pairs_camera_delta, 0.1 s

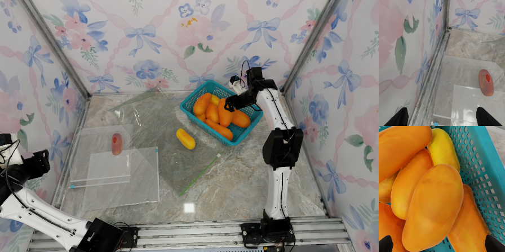R 216 -104 994, -32 16 93, 88 -33 36, 91. L -500 97 658, -22 -38 90, 96 -24 14, 74. Camera 918, -1 -55 -84

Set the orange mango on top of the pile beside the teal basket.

R: position x=+0 y=+5 z=+2 rotation rx=-1.2 ry=-0.1 rz=+0.0 grip=+1 | L: grip=+1
